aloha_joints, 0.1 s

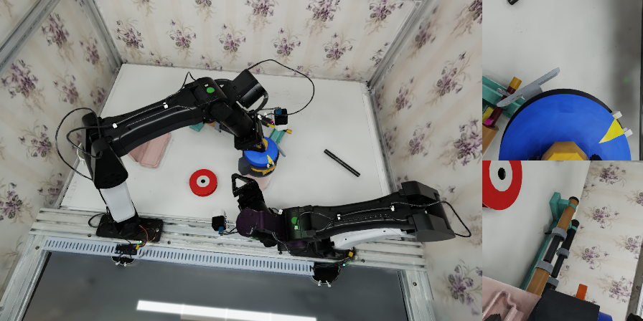R joints 95 62 29 -6 56 -62, 111 -30 166, 79 51 -33, 22 26 94, 76. L joints -53 102 101 -58 18 24, 220 -81 228, 4 -56 -83, -99 -11 4, 30. Camera -188 -47 839, 50 3 -87, 9 -100 2
[-0.934, 1.788, 1.763, -1.017, 0.314, 0.423, 0.36, 1.650, 1.078, 0.503, -0.106, 0.979, -1.084, 0.91]

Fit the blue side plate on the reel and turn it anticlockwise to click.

[-0.934, 1.795, 1.770, -1.032, 0.315, 0.421, 0.21, 1.654, 1.250, 0.378, 0.496, 1.087, -1.262, 0.91]
